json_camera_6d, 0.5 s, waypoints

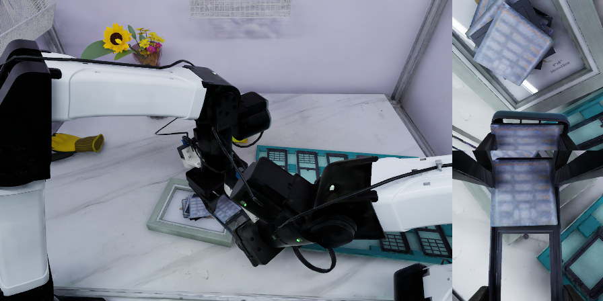R 49 154 528, -31 35 88, 77 -45 45, 54. L -13 102 580, 3 77 63, 75 -44 49, 47. Camera 558, -2 -73 -68
{"right": {"position": [0.049, 0.154, 0.528], "rotation": [-0.557, -0.821, 0.127, 0.770, -0.452, 0.451], "gripper": 0.054}, "left": {"position": [-0.013, 0.102, 0.580], "rotation": [-0.660, -0.458, 0.596, 0.751, -0.439, 0.494], "gripper": 0.047}}

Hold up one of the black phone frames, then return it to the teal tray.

{"right": {"position": [0.049, 0.154, 0.527], "rotation": [-0.554, -0.822, 0.133, 0.773, -0.447, 0.450], "gripper": 0.040}, "left": {"position": [-0.013, 0.100, 0.579], "rotation": [-0.656, -0.460, 0.598, 0.753, -0.443, 0.487], "gripper": 0.045}}
